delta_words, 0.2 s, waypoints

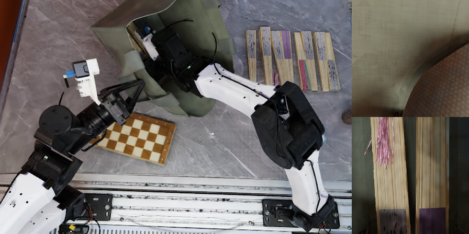R -85 741 429, -54 64 55, 73 3 68, 72. L -88 566 259, 73 3 69, 45 -77 -45, 18. Camera 817, -1 95 31, 100 1 0

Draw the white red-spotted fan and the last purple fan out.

R left 3 down 4 away 6 tipaway 1 ccw 1 open 1 L right 0 tipaway 0 close 18
